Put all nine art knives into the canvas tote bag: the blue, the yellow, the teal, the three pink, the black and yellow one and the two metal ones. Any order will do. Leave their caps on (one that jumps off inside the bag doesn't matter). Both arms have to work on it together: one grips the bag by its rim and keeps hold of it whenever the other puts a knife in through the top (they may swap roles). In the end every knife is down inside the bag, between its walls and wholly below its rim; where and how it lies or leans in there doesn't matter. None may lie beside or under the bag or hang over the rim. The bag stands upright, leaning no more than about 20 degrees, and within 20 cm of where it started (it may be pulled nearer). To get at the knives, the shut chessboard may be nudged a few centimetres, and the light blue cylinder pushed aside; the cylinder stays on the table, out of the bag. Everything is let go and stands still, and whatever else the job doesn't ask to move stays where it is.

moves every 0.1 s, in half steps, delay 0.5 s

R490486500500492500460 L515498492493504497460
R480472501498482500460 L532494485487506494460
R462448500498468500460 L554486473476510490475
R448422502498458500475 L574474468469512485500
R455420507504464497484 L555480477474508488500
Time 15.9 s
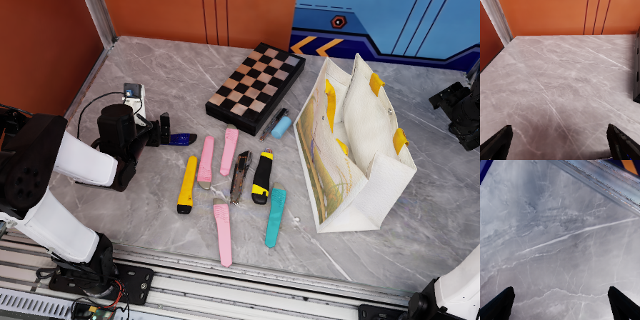C556 R627647374526586544546529416096 L441652387504534594600505494096

R448408506506460497500 L553494467466506489500
R443408501504454497500 L556510456458506491500
R453424499502462498500 L549504464465506494500
R447420500502458500500 L555490465466506493500
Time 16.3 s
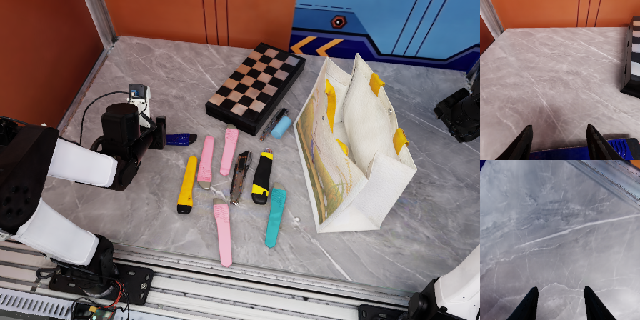C556 R624647373522587543552527419042 L447651384509541591599502489055

R441418496502454500500 L556490460463506494500
R449428496502462500500 L549488464469504495500
R444424495504458499500 L554484461469506495500
R440422492504454499500 L555488455463504498500
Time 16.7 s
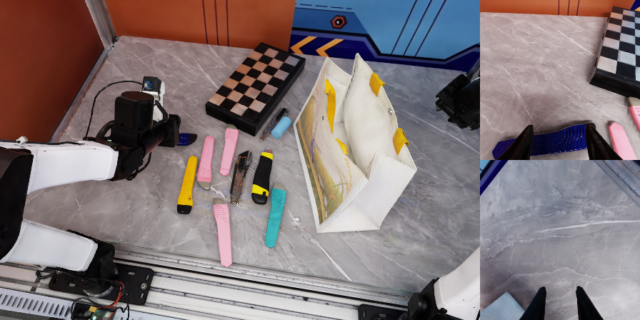C556 R619638374515587547564527428033 L455649380516552584599496484054

R448430492504460499500 L549488464469504499500
R442426495506458499500 L554488461468504501500
R438430492504454499500 L553500455462502504500
R444440493502460500500 L546500460466502505500
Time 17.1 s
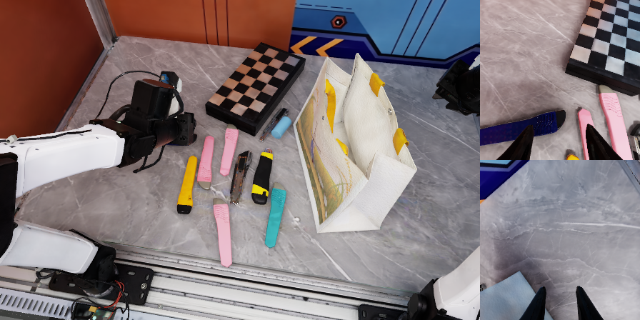C556 R613628376506587549577528442033 L466647375522564573597490479054

R441446496502458500500 L554494457464502506500
R434462494500454500500 L553492453463502510500
R442476493498462502500 L544494458469500509500
R437478496498458502500 L549494453467500511500
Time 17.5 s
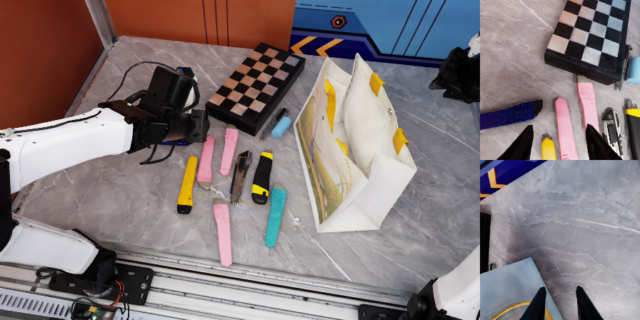C556 R608621376498586551585528455033 L474644371526572565596486477054

R435474496500456502500 L546494448464498516500
R443476499500460502500 L538494459470498513500
R437478496502458502500 L545492452470500515500
R432480495502456502500 L540494449467498520500
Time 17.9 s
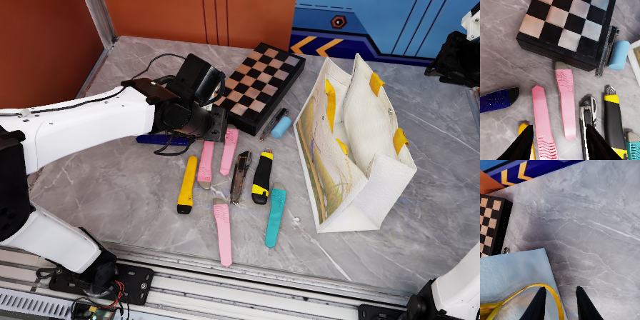C556 R601611377490584553592528472033 L484642367525582552596485476054

R441482496500462502500 L536494458473496519500
R441482497503462504500 L533496456475496520500
R446486495503464504500 L519498454475494522500
R448488494501466504500 L520494462477494520500
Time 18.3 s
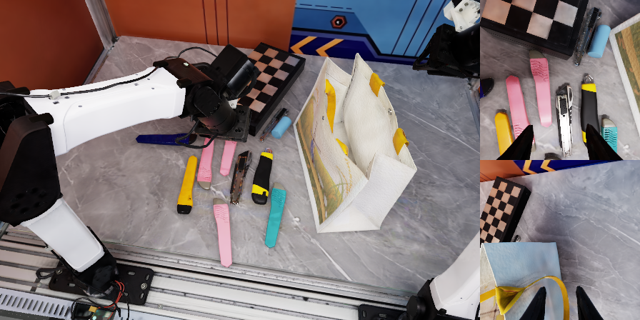C556 R593607378480584551596528492033 L496640361523589538596486475054

R451488496501470504500 L514496463481496519500
R461490494501476504500 L501498467484496517500
R466492491501480504500 L497498470486496514500
R468492493501482504500 L498498476488496514500
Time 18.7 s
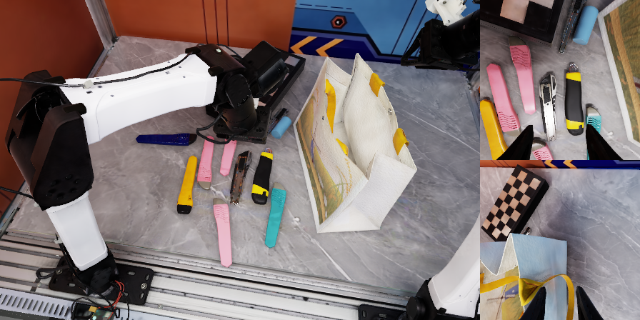C556 R585604379472583548596527508033 L505638357517594528596490476054

R469490497501482504500 L503498479488496514500
R469492497501482504500 L505498479490498512500
R469494497501484504500 L502500477490498512500
R471494495501484504500 L500498476490498512500
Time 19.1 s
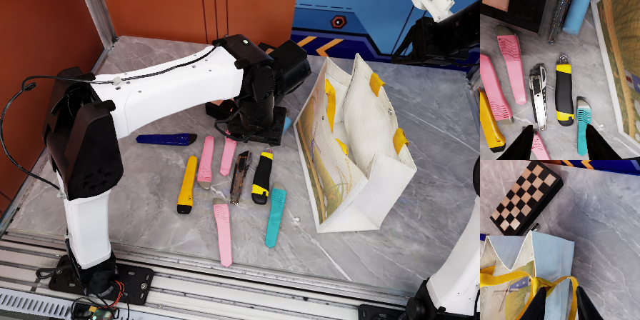C556 R580603379467583545594527519033 L510637353511597522597494477054

R473494494501486504500 L499498480490498512500
R477494496501488504500 L495500483492498511500
R481496495499492504500 L490502485493498509500
R483496497499492504500 L488502486493498509500
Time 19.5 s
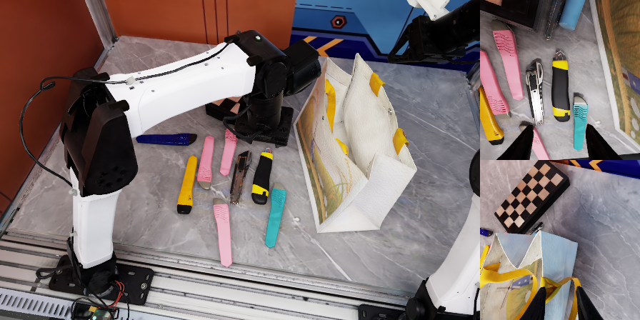C556 R578603379465582544593526525033 L513636352508598519597496477054

R485496496499494504500 L488502488495498507500
R485496496499494504500 L490502489495498507500
R487496496499494504500 L492502491497498505500
R489496498 L495500495
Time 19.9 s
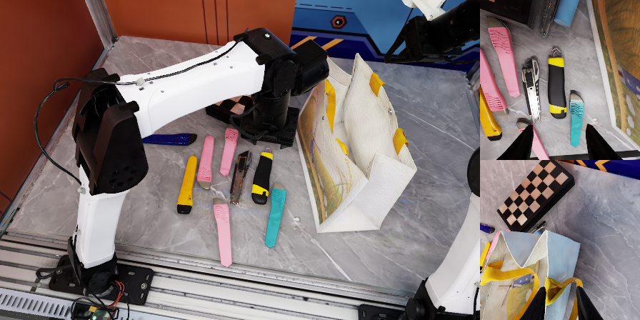C556 R577602379464582543592526528033 L514636351507598517597497477054

R494498499 L497500496
hold
hold
hold
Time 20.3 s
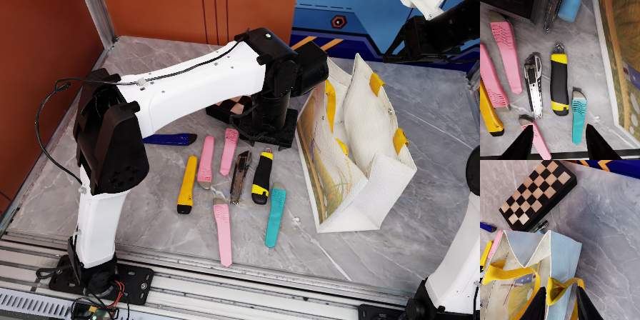C556 R576602379462582542592527530033 L513636350504599516598499478054

hold
R499506504500500498500 L502530500
R493512509499500496500 L500560500
R490518512499500494500 L497588496
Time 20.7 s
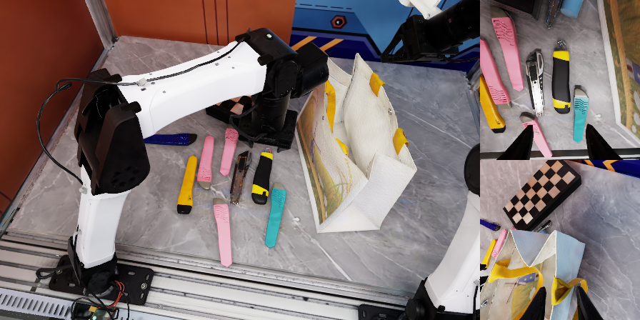C556 R574602379460582542591528531033 L513636349503599515598500479054

R487528518496502488500 L504590499
R490534524496504487500 L513582504505502493500
R492542528495506483500 L519578507507502491500
R495548529495508481500 L517556507507502491500
R497550531494508477500 L513534508505502493500
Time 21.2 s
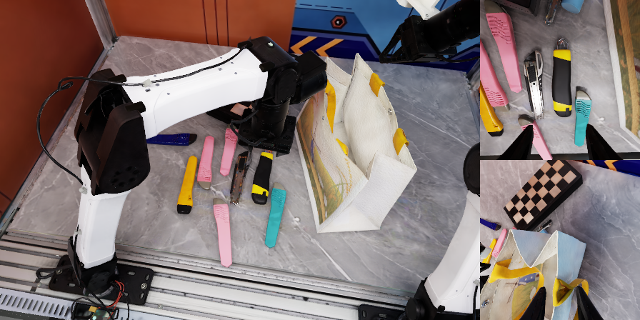C556 R573602379460582541590528532033 L512642349501599513598502479054

R512556526492508475500 L511514506503500495500
R530562523490508475500 L505508505
R556544519494508479500 L500508502
R569526515499508482500 L500508500
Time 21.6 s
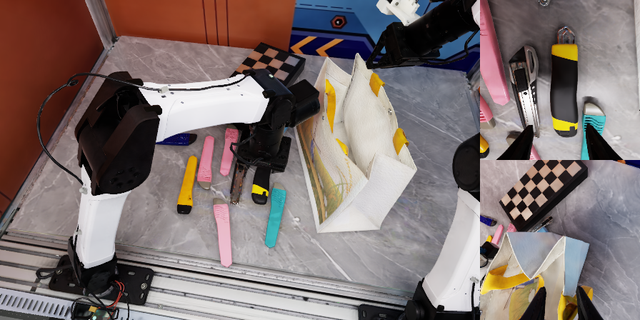C556 R569607380462585537591526534033 L511654348500599513598503478054

R560510510502506486500 L498508500
R564502508502508489500 L496508499
R558502507503508491500 L496508499
R556504505501508494500 L496504499
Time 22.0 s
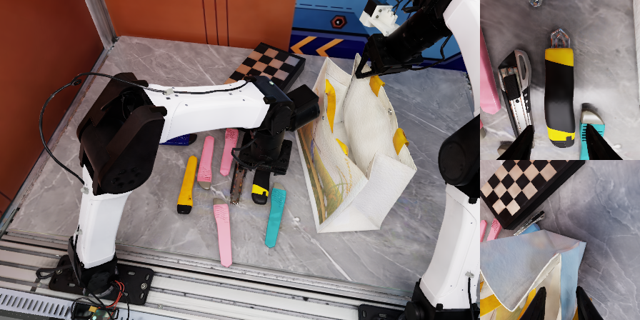C556 R568616384471590531593519532033 L513657348503599514598501478054

R551506504499510496500
R543506503499508496500
R537506502499508496500
R533504501500506498500
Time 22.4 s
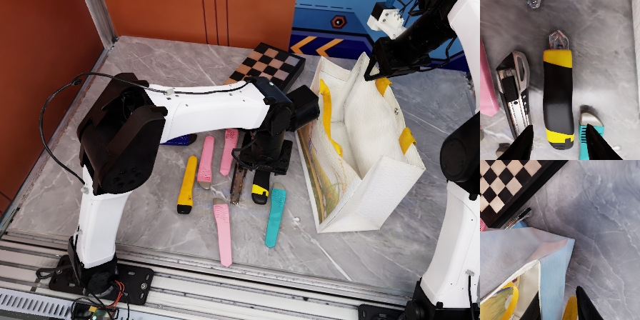C556 R574618385475592531594515531033 L513658348503599515598500478054

R535504502500508498500
R539504502500508498500
R535504500500508498500
R527504502500506498500
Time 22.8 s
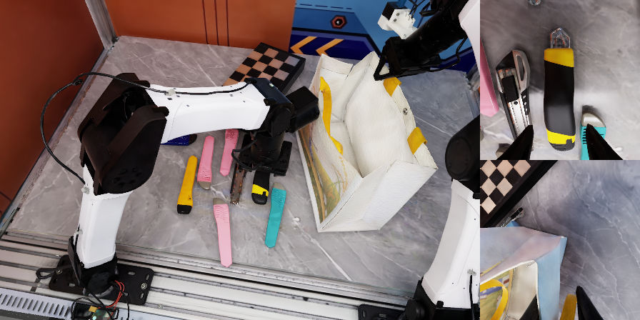C556 R579618385476592532595515528033 L513658348503599514598501478054

R520504501
R518502501
R516504501
R516504501
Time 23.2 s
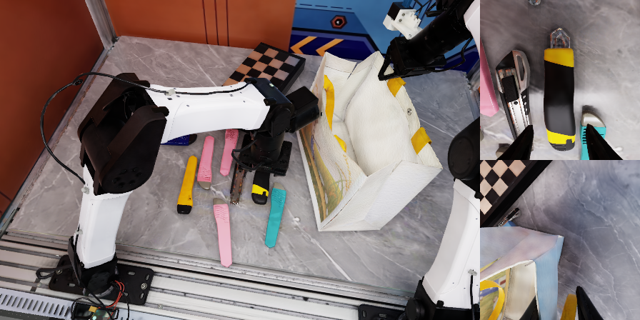C556 R582619385477592533595515526033 L513658348503599514598501478054

R516502501
R512502500
R508502501
hold
hold
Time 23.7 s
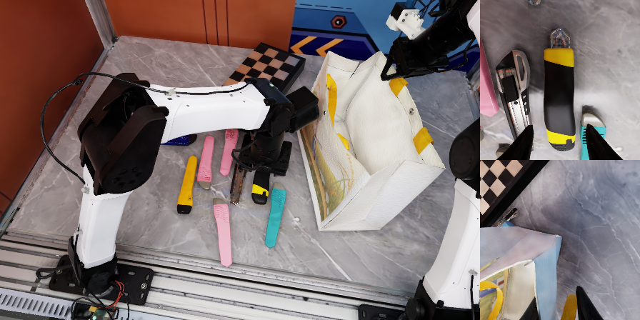C556 R583619385477592533595515526033 L513658348503599514598501478054

hold
hold
hold
hold
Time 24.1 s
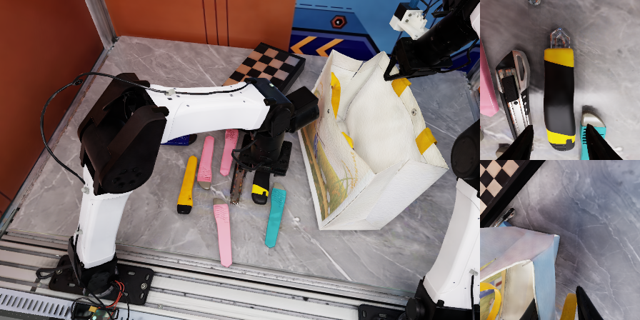C556 R584619385477592533596515524033 L513658348503599514598501478054

hold
hold
R498500500500500502467
R498500500500500502467
R498500500500500500487
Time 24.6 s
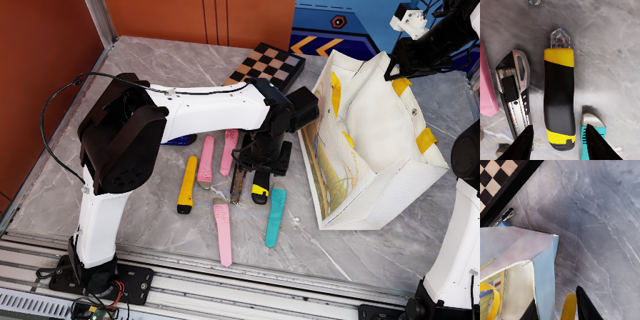C556 R585619385478592533596515524033 L513658348503599514598501478054

hold
hold
hold
hold
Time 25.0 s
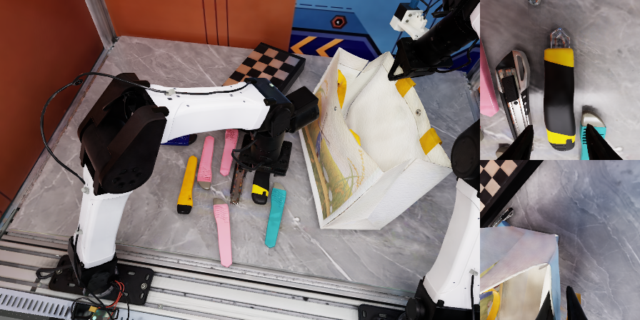C556 R585619385478592533596514524014 L513658348503599514598501478054

hold
L501516504
L501528508
L502536510
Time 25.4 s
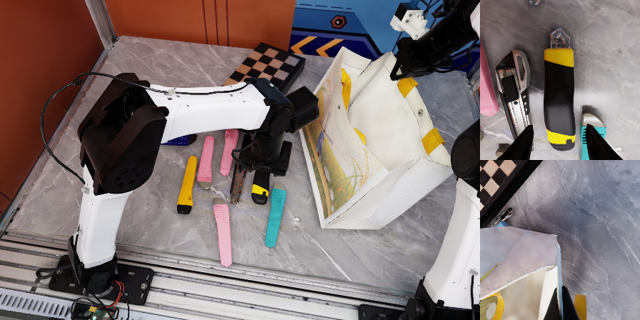C556 R585619385479592533596514524004 L513658348503599514598501478054

L505530507
L506530509
L503530508
L501530508
L499532508
L501530508
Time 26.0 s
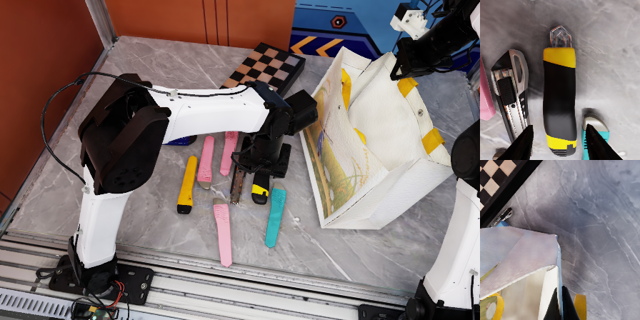C556 R585619385479592533596514524004 L513661348503599514598501478054

L502530510
L499526508
L497522509
L497516507
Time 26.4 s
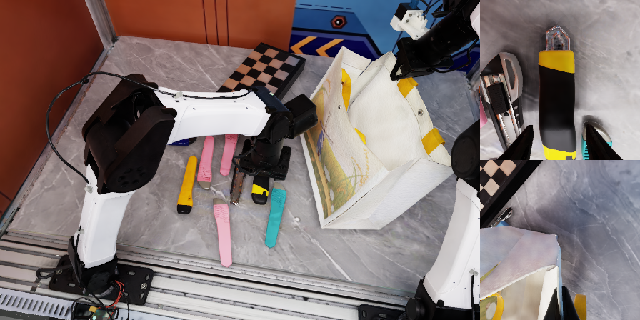C556 R585619385479592533596514524004 L513664349503599515598500478054

L495516505
L495516505
L495514505
L495512505
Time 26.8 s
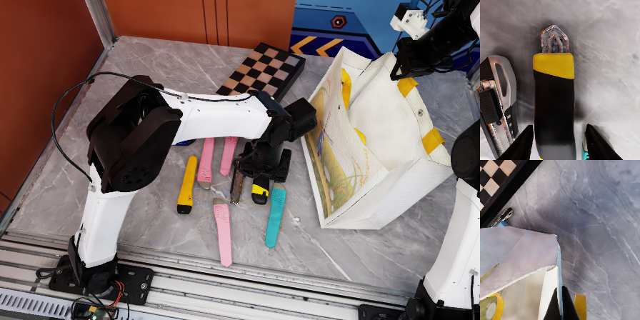C556 R585619385479592533596514524004 L514666349503599515598500478054

L496506503
hold
hold
hold
